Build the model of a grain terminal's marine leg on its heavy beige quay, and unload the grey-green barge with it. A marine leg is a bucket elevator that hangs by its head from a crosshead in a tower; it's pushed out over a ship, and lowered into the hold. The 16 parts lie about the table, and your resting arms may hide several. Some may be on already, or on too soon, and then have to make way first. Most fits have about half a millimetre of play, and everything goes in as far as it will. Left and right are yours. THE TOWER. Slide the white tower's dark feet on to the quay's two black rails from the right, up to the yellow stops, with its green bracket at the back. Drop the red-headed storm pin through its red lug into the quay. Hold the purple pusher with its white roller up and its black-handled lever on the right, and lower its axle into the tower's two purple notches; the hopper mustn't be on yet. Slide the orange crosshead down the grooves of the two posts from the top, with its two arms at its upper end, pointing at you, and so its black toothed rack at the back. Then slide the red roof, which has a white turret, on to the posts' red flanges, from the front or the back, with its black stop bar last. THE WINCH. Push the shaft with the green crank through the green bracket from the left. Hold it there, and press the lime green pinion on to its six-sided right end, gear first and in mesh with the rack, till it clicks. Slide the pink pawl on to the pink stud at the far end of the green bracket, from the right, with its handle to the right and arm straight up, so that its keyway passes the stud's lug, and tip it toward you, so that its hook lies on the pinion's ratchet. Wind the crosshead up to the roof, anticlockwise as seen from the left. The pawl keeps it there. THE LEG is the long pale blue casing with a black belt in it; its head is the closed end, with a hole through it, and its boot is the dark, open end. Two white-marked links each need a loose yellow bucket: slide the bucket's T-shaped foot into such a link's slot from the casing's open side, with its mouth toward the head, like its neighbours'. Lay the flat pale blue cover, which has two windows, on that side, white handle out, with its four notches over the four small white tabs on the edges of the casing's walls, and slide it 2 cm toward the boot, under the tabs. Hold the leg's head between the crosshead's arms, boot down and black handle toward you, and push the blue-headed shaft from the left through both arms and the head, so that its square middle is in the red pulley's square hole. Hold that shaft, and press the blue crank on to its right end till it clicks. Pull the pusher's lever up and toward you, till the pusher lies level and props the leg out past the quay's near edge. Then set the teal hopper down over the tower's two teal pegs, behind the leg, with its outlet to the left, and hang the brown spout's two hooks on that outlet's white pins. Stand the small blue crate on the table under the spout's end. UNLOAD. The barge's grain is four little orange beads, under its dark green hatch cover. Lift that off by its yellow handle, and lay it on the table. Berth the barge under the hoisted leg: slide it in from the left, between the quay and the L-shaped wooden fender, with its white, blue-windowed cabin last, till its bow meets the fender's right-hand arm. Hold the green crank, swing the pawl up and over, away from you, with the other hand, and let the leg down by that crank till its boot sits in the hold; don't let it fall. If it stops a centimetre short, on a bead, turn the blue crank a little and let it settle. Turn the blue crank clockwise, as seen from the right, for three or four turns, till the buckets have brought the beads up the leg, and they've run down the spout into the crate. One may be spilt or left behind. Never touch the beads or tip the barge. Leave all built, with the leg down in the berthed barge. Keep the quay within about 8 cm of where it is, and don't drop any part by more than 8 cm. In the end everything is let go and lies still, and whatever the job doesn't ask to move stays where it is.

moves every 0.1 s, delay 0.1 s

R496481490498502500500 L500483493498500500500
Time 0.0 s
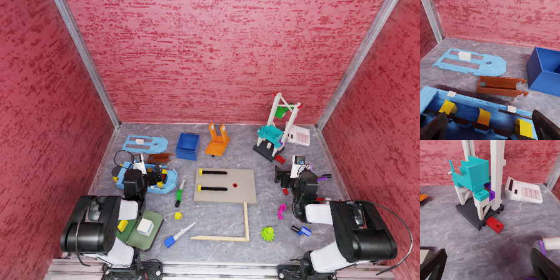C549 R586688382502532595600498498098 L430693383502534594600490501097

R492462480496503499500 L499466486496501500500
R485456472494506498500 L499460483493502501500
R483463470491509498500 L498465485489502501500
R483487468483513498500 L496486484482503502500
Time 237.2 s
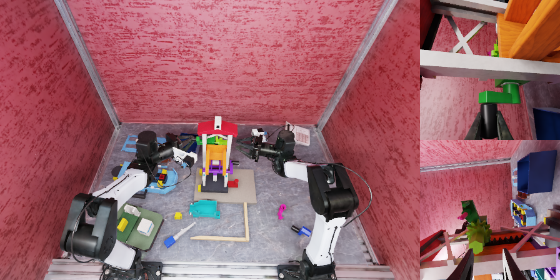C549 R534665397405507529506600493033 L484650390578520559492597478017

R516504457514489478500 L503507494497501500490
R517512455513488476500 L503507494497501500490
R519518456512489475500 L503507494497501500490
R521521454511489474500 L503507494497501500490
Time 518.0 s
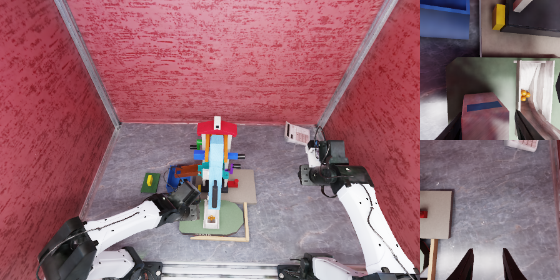C549 R587661358502584554600497500033 L480702337532589533595469493058

L504500499
L506500499
L507500500500501501500
L507501500
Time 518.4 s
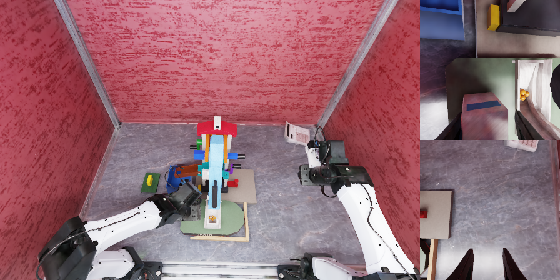C549 R587661358502584554600497500033 L482701337533588533594468491058

L507502500
L505502499
L505501499
L500500500500500500500
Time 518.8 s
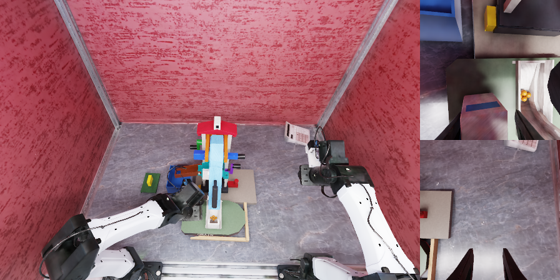C549 R587661358502584554600497500033 L483701337531589534595471490058

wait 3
R492498506505494500491 L497487494
R484497511511488499491 L494474489
R477495516516483499495 L490463486
R473492518519480498500 L487460484499499499500
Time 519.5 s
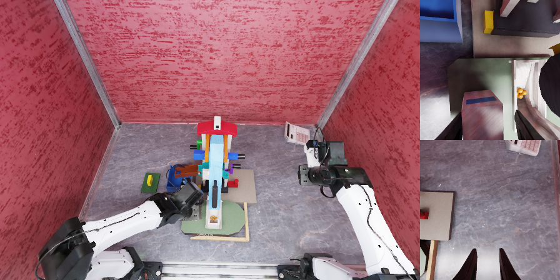C549 R585661359500582558600497505025 L483696336532588535595470489058

R472488521521478498500 L485468494497498494500
R471487523522478498500 L481478504496497490500
R471487523523477498500 L480487515494496486500
R470485523523477498500 L484487522496498482500
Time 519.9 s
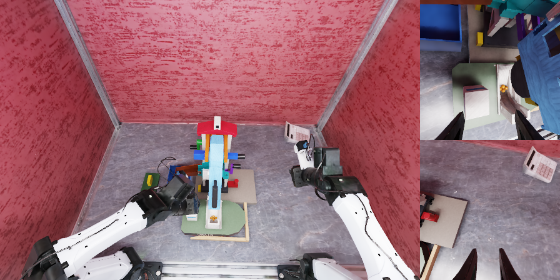C549 R577661363489572569597493523025 L480684338541582539591459491058

R470483523524477498500 L491485524497500478500
R469481523524477498500 L496481526499502475500
R468482522525476498500 L499478526501502473483
R468482521525476498500 L501478527501502472483
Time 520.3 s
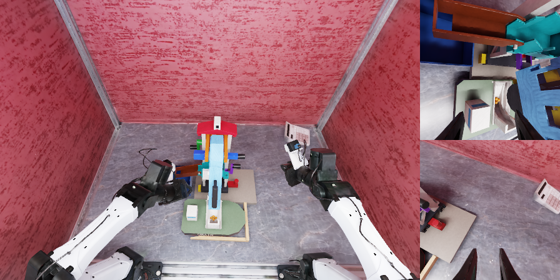C549 R570660367475559577590485540025 L474679348554573542580441499055

R468483521525476498500 L502478528501503472491
R467484520524476497500 L501478529501502472500
R467484519524476497500 L500476530501502471500
R467484518524476498500 L500472531502501470500
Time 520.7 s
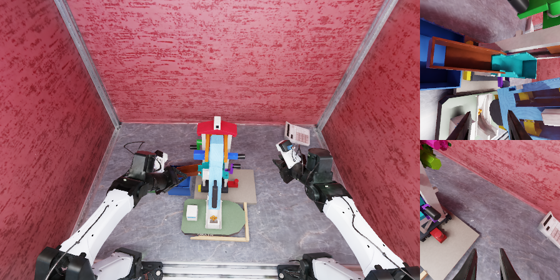C549 R564658371462546580582476552025 L472675357568558544565424501042

R467484517524476498500 L500471532502500469500
R467485516524476498500 L499470532502500469500
R467485514525476498500 L498474531502499470500
R467485513525476498500 L496480530501499470500
